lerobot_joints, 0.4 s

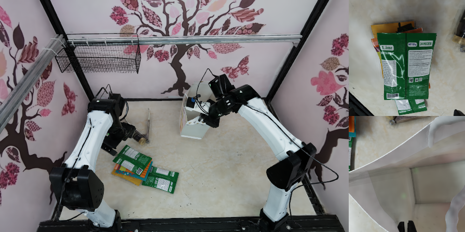R joints 29 107 116 -72 -16 -44, 364 -59 267, 26 45 -85, 95 -28 15, 4. L joints -6 93 94 -88 1 -65, 286 275 210, 4 -1 -100, 86 -51 4, 93. Camera -129 63 884, 64 -1 -76, -2 -100 0
{"right_j1.pos": 28.9, "right_j2.pos": 107.1, "right_j3.pos": 116.5, "right_j4.pos": -72.1, "right_j5.pos": -16.0, "right_j6.pos": -44.5, "right_grip.pos": 5, "left_j1.pos": -6.1, "left_j2.pos": 93.2, "left_j3.pos": 94.0, "left_j4.pos": -88.4, "left_j5.pos": 0.5, "left_j6.pos": -64.6, "left_grip.pos": 99}

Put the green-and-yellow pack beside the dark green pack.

{"right_j1.pos": 27.3, "right_j2.pos": 108.4, "right_j3.pos": 119.1, "right_j4.pos": -84.7, "right_j5.pos": -16.0, "right_j6.pos": -51.4, "right_grip.pos": 0, "left_j1.pos": -6.5, "left_j2.pos": 93.1, "left_j3.pos": 94.2, "left_j4.pos": -91.5, "left_j5.pos": 0.2, "left_j6.pos": -66.1, "left_grip.pos": 100}
